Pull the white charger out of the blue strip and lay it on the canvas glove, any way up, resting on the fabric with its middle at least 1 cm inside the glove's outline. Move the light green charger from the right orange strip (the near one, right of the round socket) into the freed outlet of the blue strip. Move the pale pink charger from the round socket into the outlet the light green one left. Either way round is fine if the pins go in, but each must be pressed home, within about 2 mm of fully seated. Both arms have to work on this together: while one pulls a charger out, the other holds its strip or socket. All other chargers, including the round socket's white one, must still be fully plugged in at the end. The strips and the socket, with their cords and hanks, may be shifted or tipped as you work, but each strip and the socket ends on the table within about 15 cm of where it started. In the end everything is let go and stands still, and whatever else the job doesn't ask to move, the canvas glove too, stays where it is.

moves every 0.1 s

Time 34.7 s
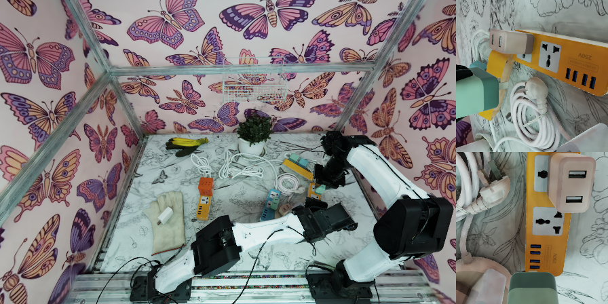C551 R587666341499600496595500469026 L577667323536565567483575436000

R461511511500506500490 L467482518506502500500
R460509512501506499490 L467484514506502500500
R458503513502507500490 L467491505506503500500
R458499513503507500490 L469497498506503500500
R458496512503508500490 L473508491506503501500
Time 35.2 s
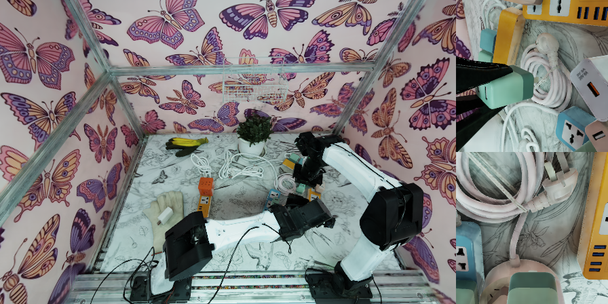C551 R570670345499600496594499467026 L560663323536562569480578440000

R458496510502507500490 L479515486506502501500
R460501507501507500490 L484520482506502500500
R463505503500507499490 L489523476506502500500
R477505500500507499490 L496514483505502499500
R486508500500506499490 L500511487505501498500
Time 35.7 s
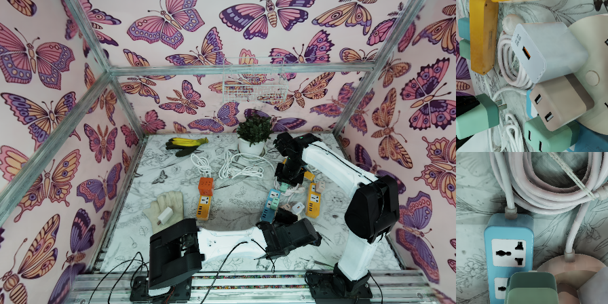C551 R556672347499600496593499464026 L553671315536561571476580444000

R493510501501505500490 L501509490506501498500
R494513501501504500490 L498513488506501499500
R495513499 L499511490504501499500
R496513498 L502509493504501499500
R497512498 L504506495504500499500
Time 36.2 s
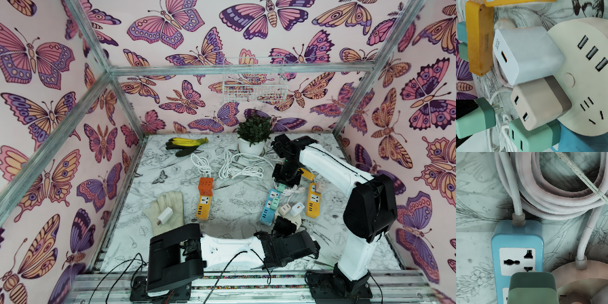C551 R554675348499600497592500462026 L552674310537557573476582448000

R498512497 L504508494504500500500
R497511496 L503512494504501501500
R497510497 L501516495503501502500
R497510496 L500518496503500503500
R498510496 L501519496503500504500
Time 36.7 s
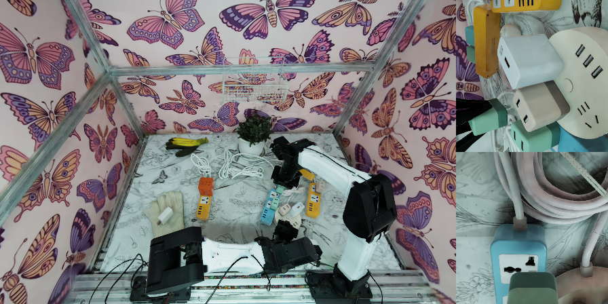C551 R554678347498600498592501462026 L553674308539553575477585452000

R498509496 L502519496503501504500
R498507497 L501521498502501504500
R498505497 L500521500502500504500
R499504496 L499520501501500505500
R499504495 L499520501501501505500
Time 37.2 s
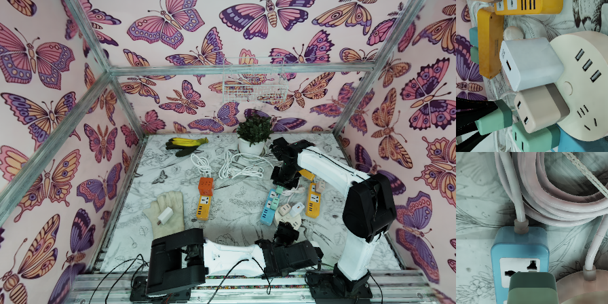C551 R553679348498600498592501461026 L553674307539552576478586453000

R500504495 L499519500501501505500
R500503496 L500519500501501505500
R500502498 L499517500501501505500
L500510500500501503500
L500503500
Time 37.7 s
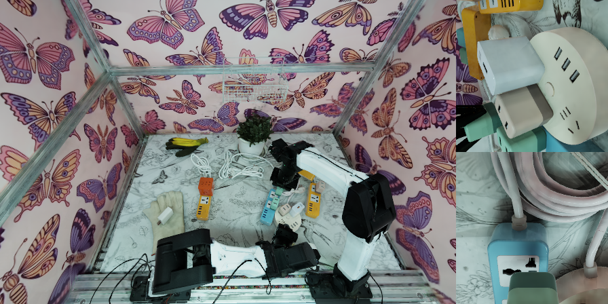C551 R553680346499600497592500460026 L553679307537553576474585454000

hold
hold
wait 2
R500502500
R499504499
R498505498
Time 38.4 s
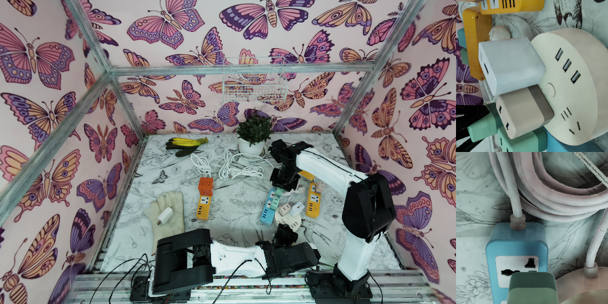C551 R553681346499600496592499461026 L553679307537553576474585454000

R497504498
R497503499
R497502500
R499502501
R500502501
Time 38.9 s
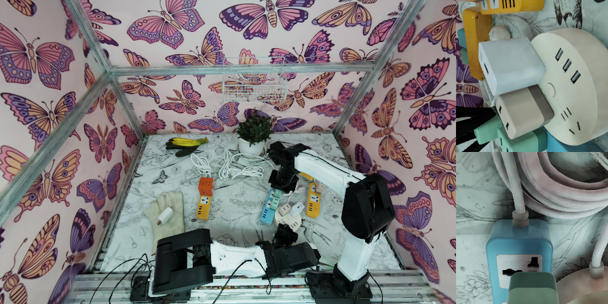C551 R552682345499600496592499461027 L553679307537553576474585454000

R500502501
R500502501
R500502501
R500503501
R501504501
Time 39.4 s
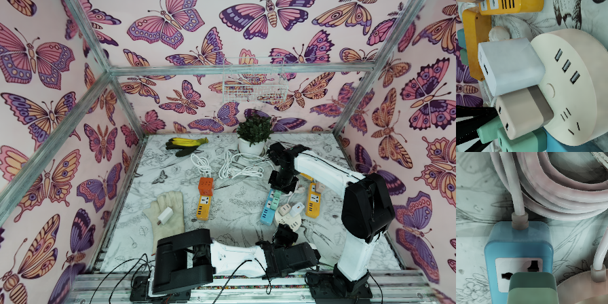C551 R552683345499600496592499461027 L553679307538553576474585454000

R500504501
R500504501
R500505501
R500506501
R500506501
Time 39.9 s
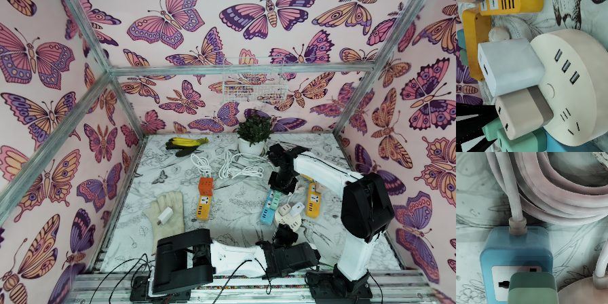C551 R552685345499600496592499461027 L553679307538553576474585454000

R500507501
R500507501
R500508501
R500509500
R500509501
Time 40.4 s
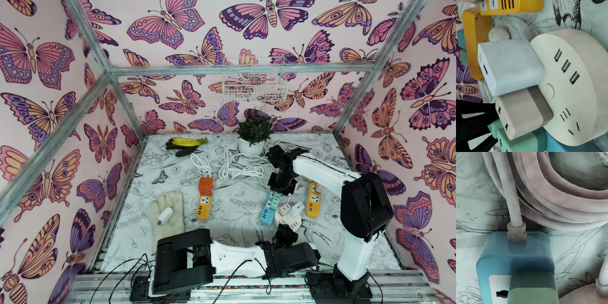C551 R552687345499600497592499461027 L553679307538553576474585454000

R500509500
R501509499
R501509499
R501509499
R501509499
R501509499
R501509499
R501509499
R501509499
R500504500500500499514
R500499500500500499512
R500499500500500499510
R501498501
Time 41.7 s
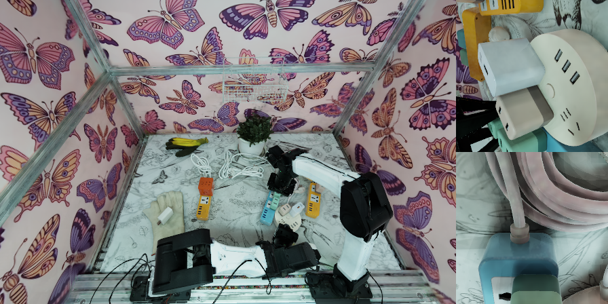C551 R551688345499600497592499461037 L553679307538553576474585454000

R501486501
R501475501
R501459500
R502447499501501500500
R506451489500509500500
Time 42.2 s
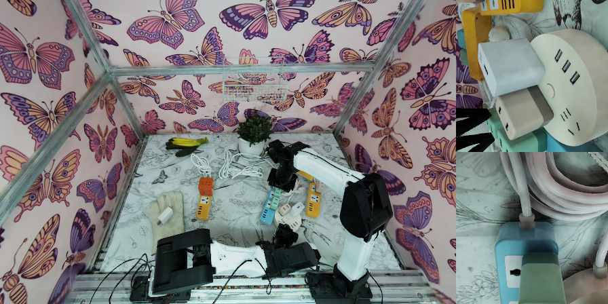C551 R551680346499600497592499460037 L553679307538553576474585454000

R510459480500517500500
R512468472500524500500
R511473469500527500500
R509481467500527500500
R506486471500525500500
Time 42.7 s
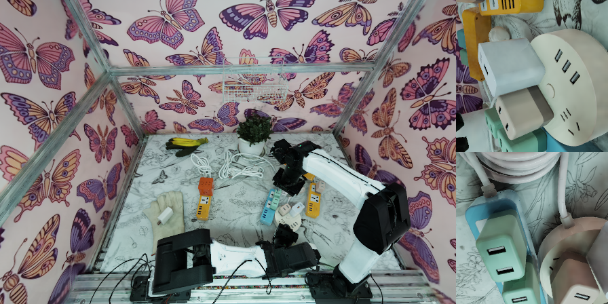C551 R554672337500600496578498437037 L553679307538553576474585454000

R505489475501522500500
R503489485501515501500
R504490487502513501500
R503490489502511501500
R503491487502510501500
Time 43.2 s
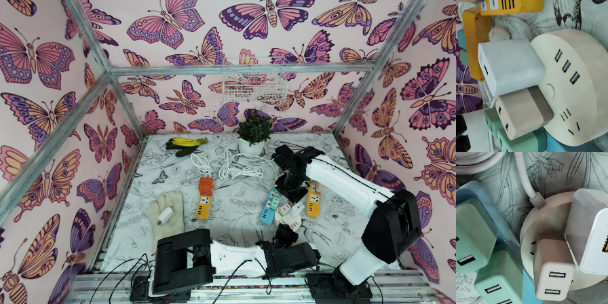C551 R555672332500600495566496425037 L553679307538553576474585454000

R502489489503510502500
R502490490503510502500
R502490490503509502500
R501490492503508502500
R500491495503505502500
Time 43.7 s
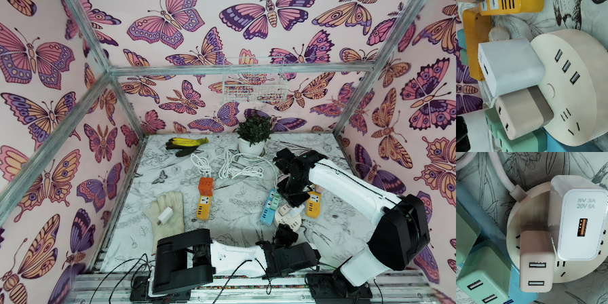C551 R556672328500600495558496419037 L553679307538553576474585454000

R500490498503503502500
R500491499503502502500
R500491499503501502500
R500491499502501502500
R500492499
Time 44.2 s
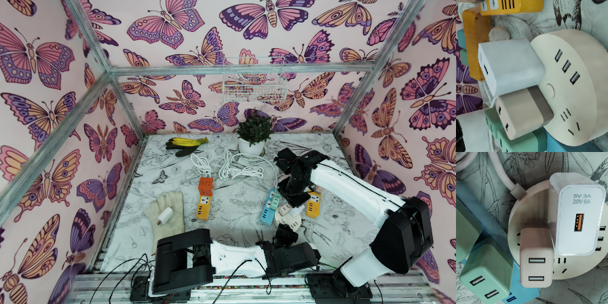C551 R556671327499600497556498417037 L553679307538553576474585454000

R500495499
R500497499
hold
hold
hold
hold
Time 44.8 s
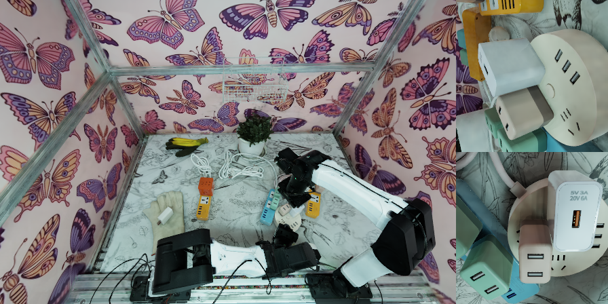C551 R556670327498600497555498417037 L553679307538553576474585454000

hold
hold
R500499501
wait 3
R501507501 L503508504500498500500
R501515501501501500500 L506515508501496499500
R501522500 L509524512501494499500
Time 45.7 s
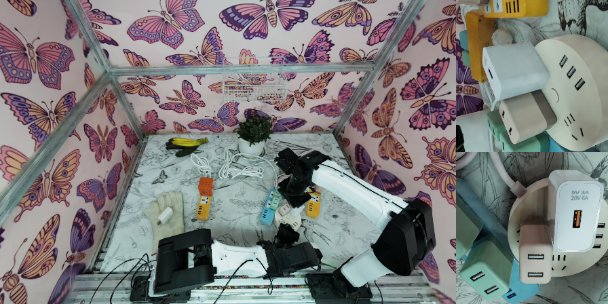C551 R556671327498600497555499417037 L555679307538553576476585453000

R502525499 L508533513501493500500
R501520501 L504529513501493500500
R500517503 L502523513501495499500
R499516503 L502517511502496498500
R500517501 L503517511502497498500
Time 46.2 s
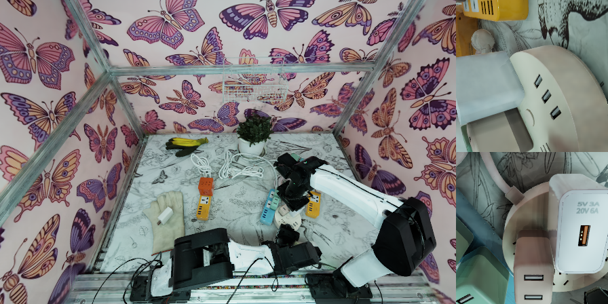C551 R556676326498600497555499417037 L557687309535553577477585452000

R501515501 L501516508
R501512501 L500515508
R501510500 L500514507
R501510499 L500516507
R502510499 L499519507
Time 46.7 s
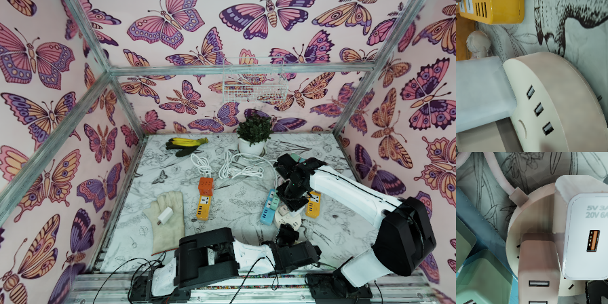C551 R556677327497600499555500417037 L558691311535552578480585452000

R503510498 L499519507
R502508499 L499516507
R501506500 L498513506
R501504501 L497513505501499503500
R501504500 L497513504501499503500
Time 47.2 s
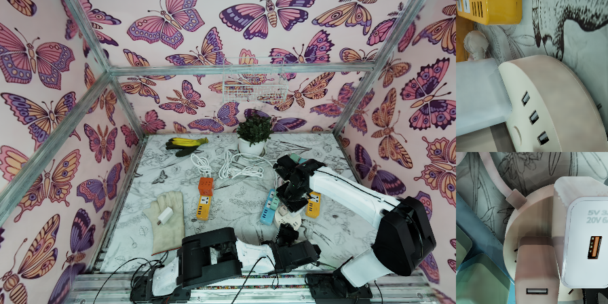C551 R556679327497600498555500417037 L559692312535551578481586452000

R501503499 L497514504501500504500
R501502499 L497514504501500504500
L496513503500500504500
L495513501499500504500
L494513500499500505500
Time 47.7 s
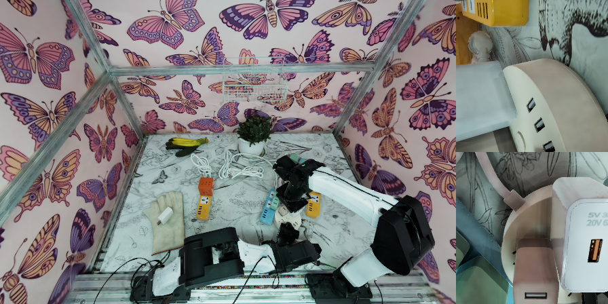C551 R556679327498600498555499416037 L559692313535549579483587454000

L494513500499501505500
L494513499498501505500
L493512499498501505500
L493512498498501505500
R501506500 L488523496496501509500
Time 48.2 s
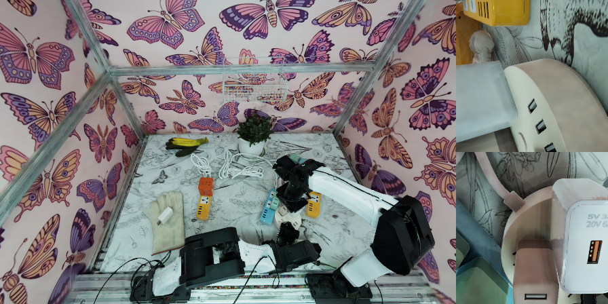C551 R556679327498600498555499416037 L560692313535549580483587454000

R501513500 L482535494494502514500
R501518500 L476545491493503518500
R499519502 L472555489491504521500
R498512505 L472554489491504521500
R498505505 L472554489491503521500
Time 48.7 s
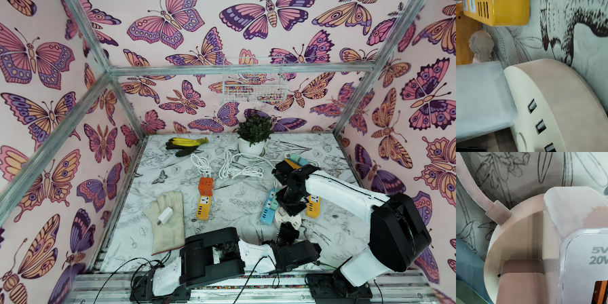C551 R557686325499600496555497416037 L560692313535549580483587454000

R498501505 L472554489491503521500
R498499504 L472554489491504521500
R499499503 L472554489491504521500
R499499503 L472554489491504521500
R499499502501500500463 L472554489491504521500
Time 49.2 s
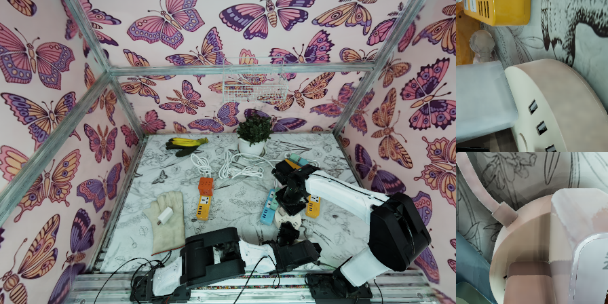C551 R556686326499600497555498416037 L560692313534548581483588455000

R499499502501500500463 L472554489491504521500
R500499501500500500475 L472554488491504521500
R500499501500500500475 L472554488491504521500
R500499501500500500475 L472554489491504521500
L472554488491504521500
L472554489491504521500
R500495501 L472554488491504521500
R500490501 L472554489491504521500
R500486501 L472554488491504521500
R500482501 L472554489491504521500
R500473501 L472554489491504521500
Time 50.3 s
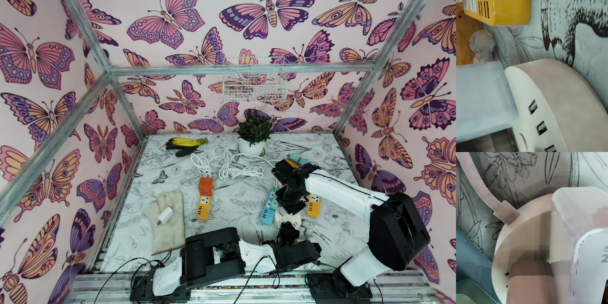C551 R556684326499600496555497416027 L560692313534548581483588455000

R500468501 L472554488491504521500
R500468500 L472554488491504521500
R501476498 L471554489491504521500
R502478495 L472554488491504521500
R502479495 L472554488491504521500
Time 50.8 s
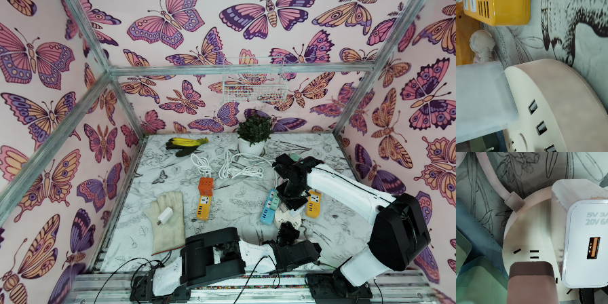C551 R556678327500600496555497416027 L560692313534548581483588455000

R501477497 L471554489491504521500
R501478498 L471554489491504521500
R501479497 L472554488491504521500
R501479497 L472554488491504521500
R501478497 L471554488490504521500
